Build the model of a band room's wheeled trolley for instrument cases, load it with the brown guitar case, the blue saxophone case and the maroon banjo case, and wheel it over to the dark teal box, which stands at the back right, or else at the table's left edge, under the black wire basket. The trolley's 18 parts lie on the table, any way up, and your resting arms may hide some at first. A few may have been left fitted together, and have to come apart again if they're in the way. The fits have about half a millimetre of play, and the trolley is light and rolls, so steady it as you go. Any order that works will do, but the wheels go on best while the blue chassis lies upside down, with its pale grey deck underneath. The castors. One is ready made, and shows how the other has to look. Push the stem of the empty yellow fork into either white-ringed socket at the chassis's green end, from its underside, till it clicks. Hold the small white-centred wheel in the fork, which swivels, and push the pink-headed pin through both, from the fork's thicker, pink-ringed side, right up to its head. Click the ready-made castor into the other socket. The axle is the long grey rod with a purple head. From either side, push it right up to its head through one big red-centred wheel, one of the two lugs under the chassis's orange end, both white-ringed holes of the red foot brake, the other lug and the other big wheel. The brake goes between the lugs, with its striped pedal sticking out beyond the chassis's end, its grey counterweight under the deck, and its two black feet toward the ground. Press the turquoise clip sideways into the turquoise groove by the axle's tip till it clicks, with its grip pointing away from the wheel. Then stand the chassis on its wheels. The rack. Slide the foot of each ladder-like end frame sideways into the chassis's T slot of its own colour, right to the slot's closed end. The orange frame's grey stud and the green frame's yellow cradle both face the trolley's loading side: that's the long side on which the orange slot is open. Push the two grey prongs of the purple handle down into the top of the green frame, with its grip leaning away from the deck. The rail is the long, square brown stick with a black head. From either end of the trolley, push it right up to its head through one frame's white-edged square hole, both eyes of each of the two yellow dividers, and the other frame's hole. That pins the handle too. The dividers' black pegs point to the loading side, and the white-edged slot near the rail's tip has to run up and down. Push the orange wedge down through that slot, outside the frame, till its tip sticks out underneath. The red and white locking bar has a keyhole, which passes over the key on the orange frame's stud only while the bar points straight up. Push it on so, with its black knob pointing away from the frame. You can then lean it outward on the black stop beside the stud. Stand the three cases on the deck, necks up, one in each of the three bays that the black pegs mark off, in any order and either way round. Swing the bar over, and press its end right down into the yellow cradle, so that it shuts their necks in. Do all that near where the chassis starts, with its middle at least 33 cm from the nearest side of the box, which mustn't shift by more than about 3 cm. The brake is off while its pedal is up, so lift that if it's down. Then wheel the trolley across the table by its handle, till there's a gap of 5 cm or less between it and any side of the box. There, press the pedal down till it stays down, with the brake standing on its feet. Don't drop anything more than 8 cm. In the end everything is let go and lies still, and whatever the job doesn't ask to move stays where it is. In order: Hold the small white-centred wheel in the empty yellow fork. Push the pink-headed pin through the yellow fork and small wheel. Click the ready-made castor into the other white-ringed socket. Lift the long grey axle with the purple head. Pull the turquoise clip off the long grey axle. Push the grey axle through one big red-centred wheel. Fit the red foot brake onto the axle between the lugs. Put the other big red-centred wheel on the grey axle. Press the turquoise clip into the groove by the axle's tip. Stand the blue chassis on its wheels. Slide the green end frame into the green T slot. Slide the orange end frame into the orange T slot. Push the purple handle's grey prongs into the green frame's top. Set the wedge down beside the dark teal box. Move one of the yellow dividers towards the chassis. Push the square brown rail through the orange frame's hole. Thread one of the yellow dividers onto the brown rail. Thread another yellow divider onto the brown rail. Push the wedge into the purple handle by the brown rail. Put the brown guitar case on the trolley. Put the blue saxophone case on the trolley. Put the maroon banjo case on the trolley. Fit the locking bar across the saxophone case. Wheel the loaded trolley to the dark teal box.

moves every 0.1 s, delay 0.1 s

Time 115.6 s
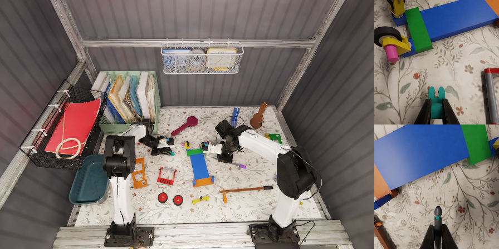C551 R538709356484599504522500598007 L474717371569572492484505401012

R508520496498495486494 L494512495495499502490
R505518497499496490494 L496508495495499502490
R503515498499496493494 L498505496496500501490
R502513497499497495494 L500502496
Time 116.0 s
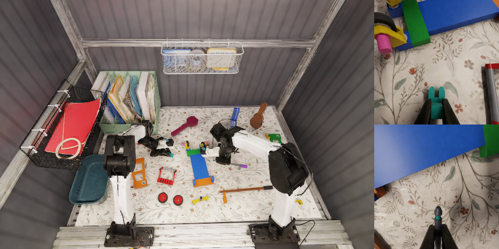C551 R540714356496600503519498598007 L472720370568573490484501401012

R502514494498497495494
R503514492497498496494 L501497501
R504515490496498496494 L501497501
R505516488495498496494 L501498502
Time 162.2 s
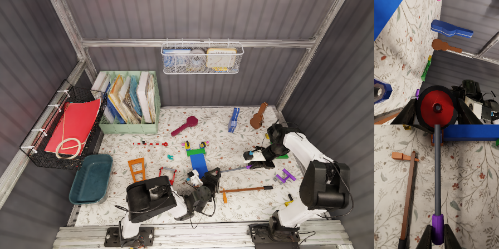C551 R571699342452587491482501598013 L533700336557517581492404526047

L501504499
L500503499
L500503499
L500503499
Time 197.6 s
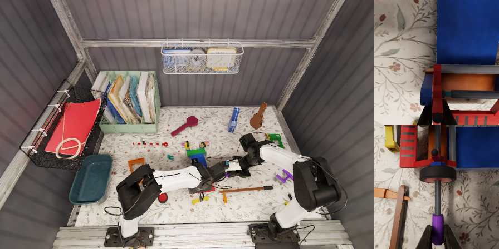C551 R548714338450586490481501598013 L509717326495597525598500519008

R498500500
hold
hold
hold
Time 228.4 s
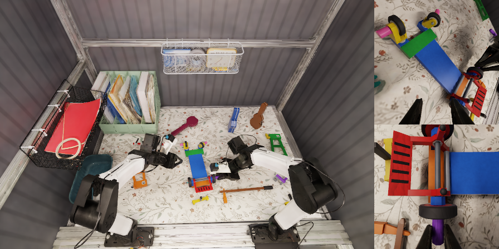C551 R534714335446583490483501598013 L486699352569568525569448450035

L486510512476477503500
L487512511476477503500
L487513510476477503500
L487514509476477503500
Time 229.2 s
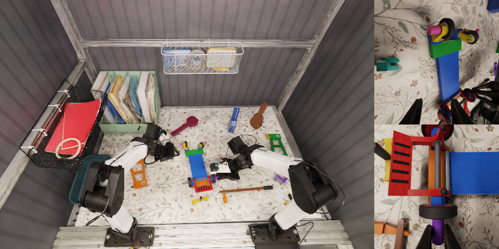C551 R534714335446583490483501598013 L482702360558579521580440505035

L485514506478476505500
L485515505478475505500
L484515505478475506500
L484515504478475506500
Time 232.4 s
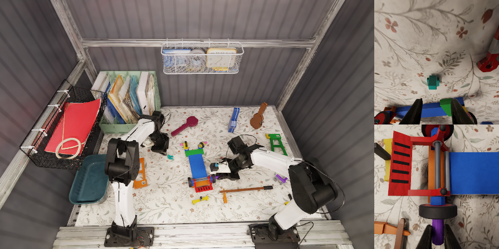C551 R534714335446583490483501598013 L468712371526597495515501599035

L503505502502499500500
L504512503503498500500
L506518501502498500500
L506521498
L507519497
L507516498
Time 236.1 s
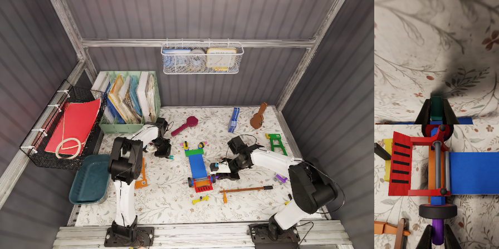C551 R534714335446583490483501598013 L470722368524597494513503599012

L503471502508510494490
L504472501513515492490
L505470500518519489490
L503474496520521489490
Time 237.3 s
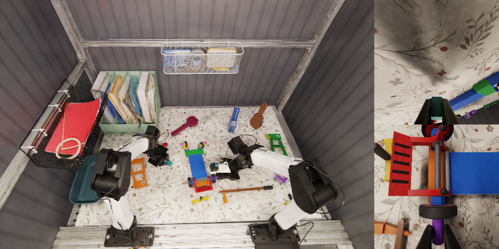C551 R534714335446583490483501598013 L471717356545589504556468577012

L512477502528523489490
L512476502528523490490
L511475502529523490490
L511475501530522490490
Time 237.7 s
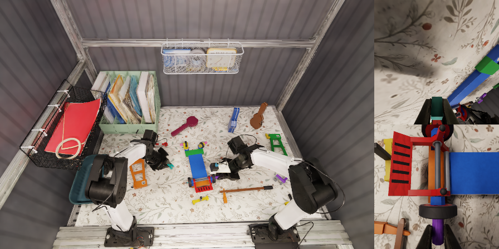C551 R534714335446583490483501598013 L474715353553584509566452558012

L511476500530522490490
L511476499530522491490
L511475500531522491490
L511475499531522491490
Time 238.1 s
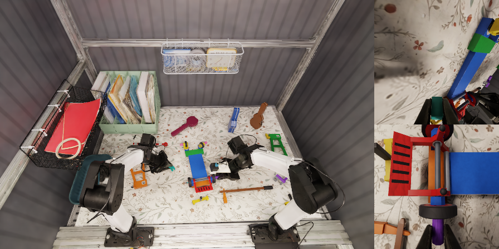C551 R534714335446583490483501598013 L476713349561578513571439535012

L510475498532521491490
L511475498533521492490
L510475497533521492490
L510474497534520492490
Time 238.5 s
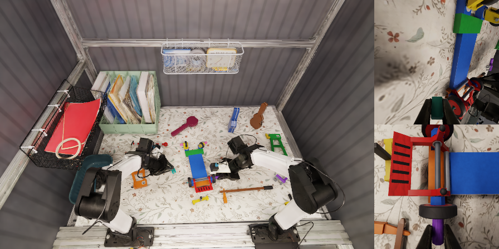C551 R534714335446583490483501598013 L477711346567573515571431513012

L510474496534520492490
L509475494534520492490
L509475494535520492490
L509475494535519492490
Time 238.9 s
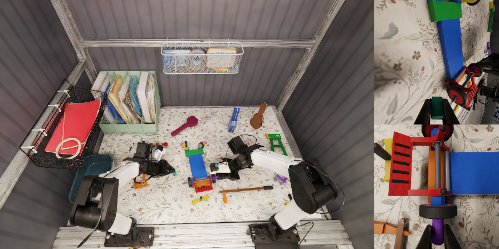C551 R534714335446583490483501598013 L479709342574565517568428486012

L509475493536519492490
L509475492536518492490
L508475492537518493490
L508475491537518493490
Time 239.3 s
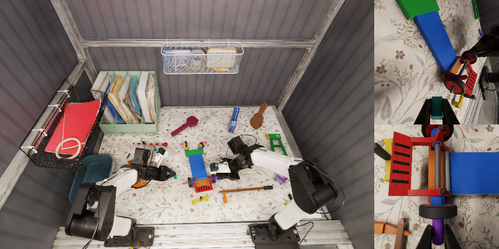C551 R534714335446583490483501598013 L481707336580557519559431458012

L507475491537518493490
L507476489537517493490
L507477488538517493490
L507478487538517493490
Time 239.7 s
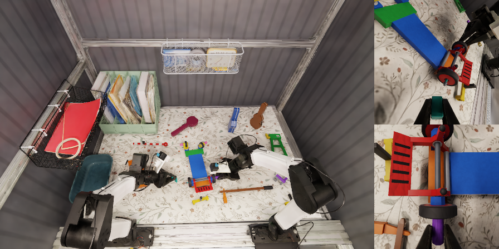C551 R534714335446583490483501598013 L482705332584550520550440437012

L507477487538517493490
L506477489538515493490
L506477490538514493490
L508479495536513494490
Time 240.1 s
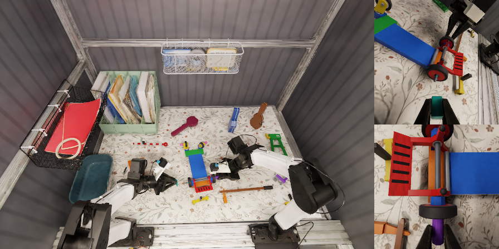C551 R534714335446583490483501598013 L483704326589541520537458417012

L509479499535512495490
L513479504532510495490
L516481506529509495490
L518482508525509495490
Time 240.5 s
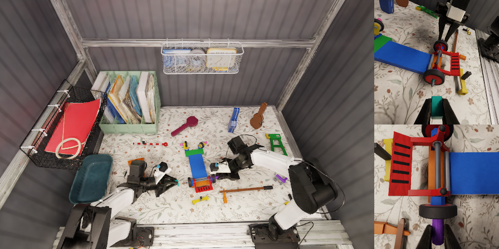C551 R534714335446583490483501598013 L485702326591536521531474409012

L518481510524508495490
L518480511524507495490
L518477512524506495490
L517479512523505494490
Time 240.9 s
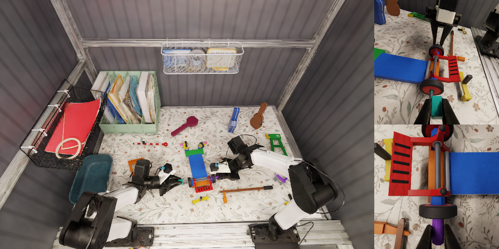C551 R534714335446583490483501598013 L490703326593532517523483404012

L516481513523504494490
L512486511519503495490
L509488508516502496490
L506488506513501496490
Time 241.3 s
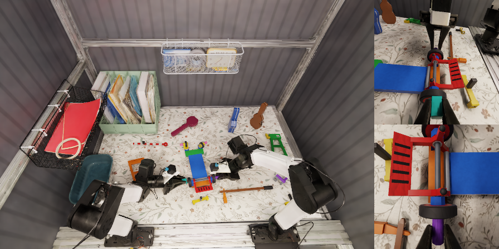C551 R534714335446583490483501598013 L494704328594529516519492402012

L505490504511501496490
L504492502509501497490
L504494501508501497490
L503494500508501497490
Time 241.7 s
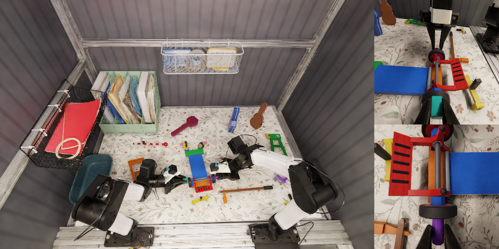C551 R534714335446583490483501598013 L495705328595529516518493402012

L503492500508501497490
L502489500509501497490
L502487501509501497490
L502488500509501497490
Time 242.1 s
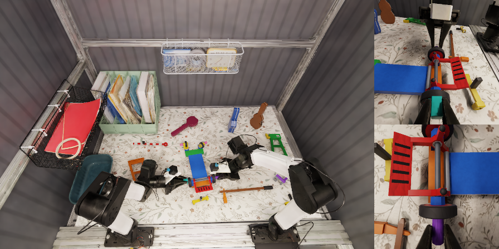C551 R534714335446583490483501598013 L495706328595529515518492402012

L502488500509501497490
L502488500509501497490
L501488501508501497490
L501489502507500498490
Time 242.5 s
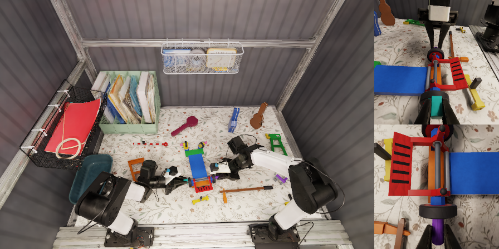C551 R534714335446583490483501598013 L495706328595528516518495402012

L501491502505500498490
L500494500503500499490
L500498500
hold
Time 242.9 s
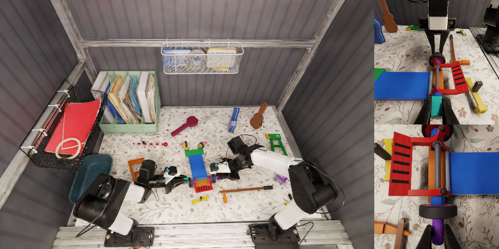C551 R534714335446583490483501598013 L496703329595525517518500402012

hold
hold
hold
hold
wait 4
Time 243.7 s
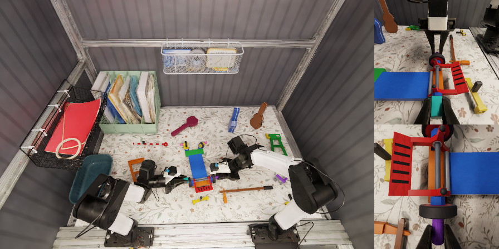C551 R534714335446583490483501598013 L495703329595525517518500402012

hold
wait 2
L502501501
L503502501501500502490
L503503501
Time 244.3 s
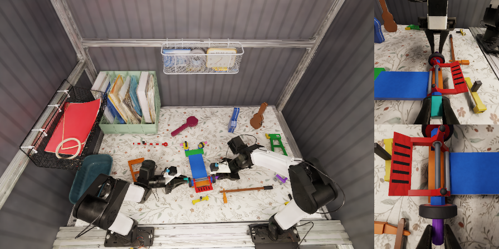C551 R534714335446583490483501598013 L496703328595525516517499401012

L502504501
L501502503
L501502503
L500501503
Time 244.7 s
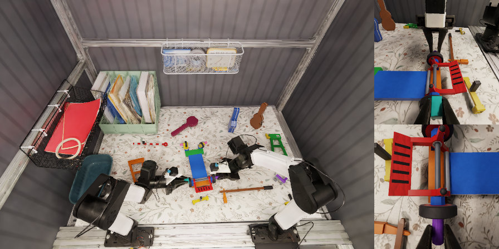C551 R534714335446583490483501598013 L496704328595527516517499401012

L500501503
L500501503
L500501503
L500501503
L500501502
L500500502
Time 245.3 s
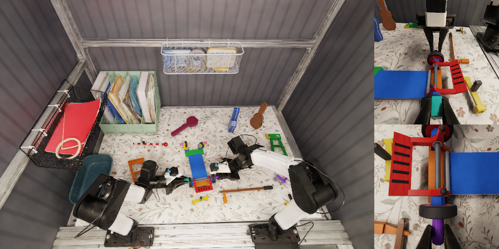C551 R534714335446583490483501598013 L496704328595527517518499402012

hold
hold
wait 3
L500501501
L500502501
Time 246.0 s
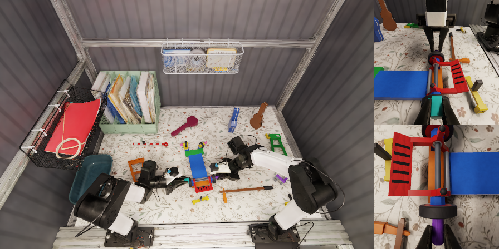C551 R534714335446583490483501598013 L496705328595527517518500402012

L500503501499500501490
L500503501
L500504501
L499506500498500502490
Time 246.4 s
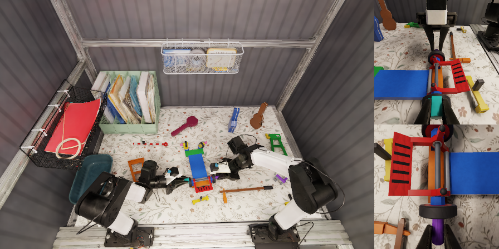C551 R534714335446583490483501598013 L496705328595527517517500402012

L499505500
L499502500
hold
hold
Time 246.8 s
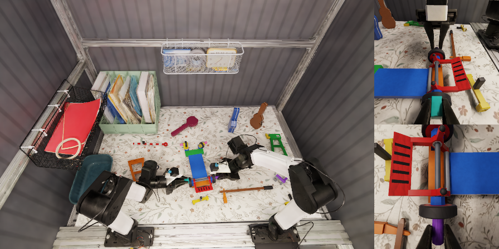C551 R534714335446583490483501598013 L496706328594528517517500401012

hold
L500502500499500500490
L500501501500500500490
L500503501
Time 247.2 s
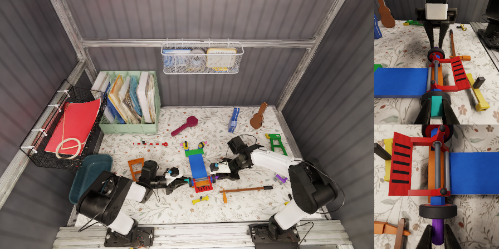C551 R534714335446583490483501598013 L496707328594529516517500401012

L500504501
L500505500
L500506499
L499505499
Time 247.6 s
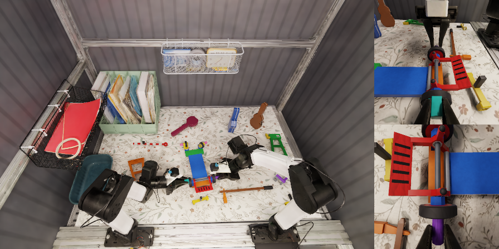C551 R535714335446583490483501598013 L496708328594529516517500401012

L499505498
L498505498
L499505498
L498505498
L499505498
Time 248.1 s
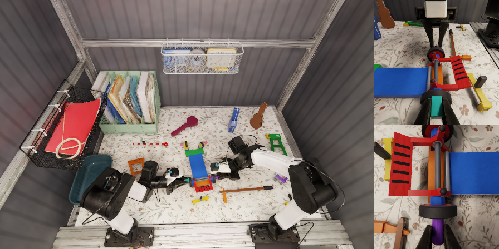C551 R535714335446583490483501599013 L497708329595528516516501401012

L498505498
L499505498
L498505498497499502490
L498505498497499502490
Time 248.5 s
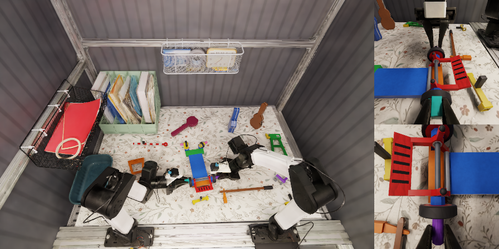C551 R535714335446583490483501599013 L497708329595527516516502401012

L498505498497499502490
L499504497497499501490
L499504498497499501490
L499503498
hold
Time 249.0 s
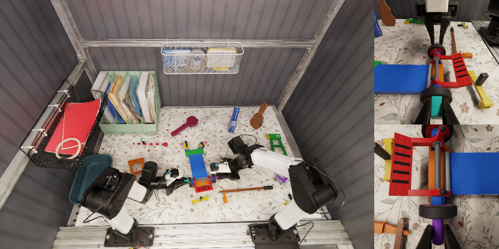C551 R534714335446583490483501599013 L496710328594530517518500402012

L501497499
L501497499
L501497500
L501497500
L501497500
L501497500
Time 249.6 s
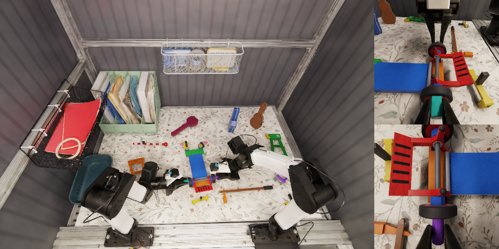C551 R534714335446583490483501599013 L496710328594530518519499402012

L501497500
L501497500
L501498500
L501498501
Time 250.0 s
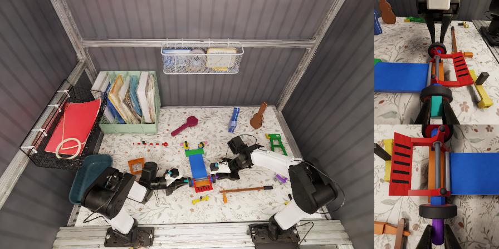C551 R534714335446583490483501599013 L496710328594530518519499402012

L501501501
L501502501501500500490
L500505500
L499507500499499501490
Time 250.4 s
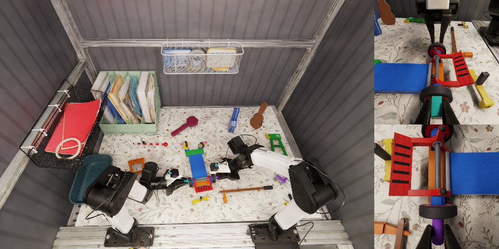C551 R534714335446583490483501599013 L496710328594529517518500402012

L499506500
L499506500
L498506500498499502490
L498506500498499502490
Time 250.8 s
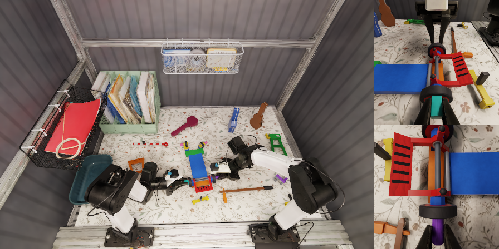C551 R534714335446583490483501599013 L496710328595528517518501402012

L499506500498499502490
L499506500498499502490
L499506500498499502490
L499506500498499502490
L498506500498498502490
L498506500498498502490
L499506500498499502490
L499505500498499502490
L499505500498499502490
L499505500497499502490
L499505500
L499504500
L499504500
L499504500
L499504500
L499504500
L499504500
L499504500
L499504500
L499504500
R500500500500500501524 L499502500499500500490
R500500500500500501523 L499499500501500499490
R500500499500500501519 L499499500501500500524
L500499499500500500524
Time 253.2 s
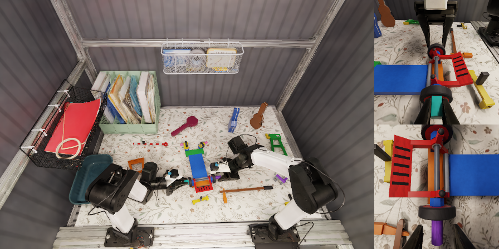C551 R534713335445583490483500598035 L496710329594528517518501402016

R502501498 L500499499500500500519
R502501498 L501493501504501498500
R502501498 L502489503506502497500
R502502498 L502488503506502496500
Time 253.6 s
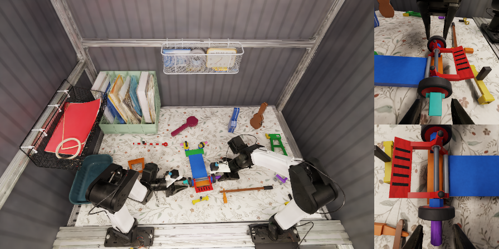C551 R534713336444582490483500598035 L495713328593532517519496402035

R502502498 L502488503506502496500
R501502498 L503488502506502496500
R506494495498499498500 L503490501505502497500
R512486491495499497500 L502493500503502498500
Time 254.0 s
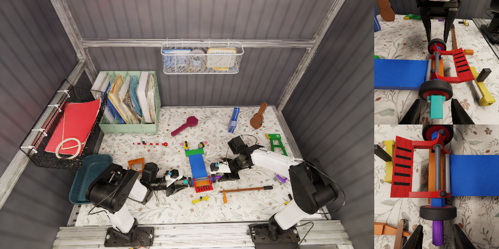C551 R534713335445583490482500598035 L496711328594529517518500402035

R514474497497500498500 L495496492498503500500
R512467506500500499500 L489497487494504501500
R508468509502500500500 L487499484492504502500
R505480504 L487497488493502502500
